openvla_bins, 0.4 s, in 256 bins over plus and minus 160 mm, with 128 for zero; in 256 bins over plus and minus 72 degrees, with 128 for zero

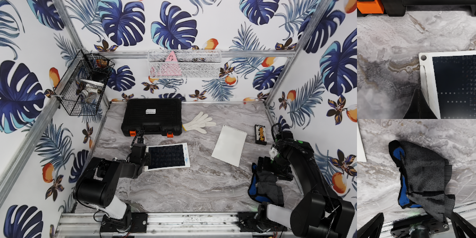R 419 256 790, 2 64 77, 94 25 -23, 92. L -199 209 971, -3 -5 100, 100 -2 3, 0. Camera 897, -1 -63 -77

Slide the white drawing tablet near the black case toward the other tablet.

128 128 128 128 128 128 255 133 112 110 129 128 129 0
